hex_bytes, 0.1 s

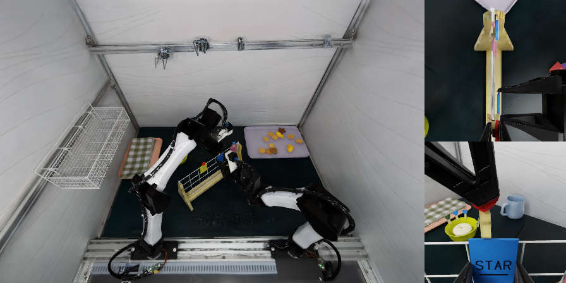R 31 700 464, -61 8 79, 79 2 61, 36. L 13 624 473, 38 88 29, 62 -1 -78, 6. Camera 895, -2 77 64, 100 2 0

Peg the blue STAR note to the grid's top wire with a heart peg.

7FC7FA808800800800BD78058007F5800800800FFF
